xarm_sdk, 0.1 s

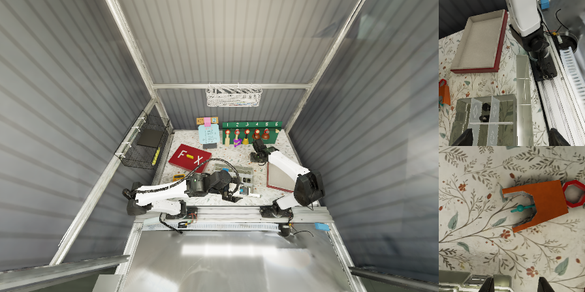R 329 -206 119, 43 -1 -90, -8 -100 -3, 33. L 51 -50 271, 7 -81 -58, -94 15 -32, 62. Camera -147 49 897, 61 1 -79, -1 -100 -2
right.set_servo_cartesian([329.5, -205.8, 119.1, -178.4, -25.2, -5.2])
right.set_gripper_position(302)
left.set_servo_cartesian([51.3, -50.1, 271.4, -151.4, -48.7, -121.3])
left.set_gripper_position(559)

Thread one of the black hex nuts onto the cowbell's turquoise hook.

right.set_servo_cartesian([289.1, -193.4, 109.5, -179.7, -12.8, -7.4])
right.set_gripper_position(292)
left.set_servo_cartesian([51.4, -50.2, 271.4, -151.4, -48.7, -121.2])
left.set_gripper_position(561)
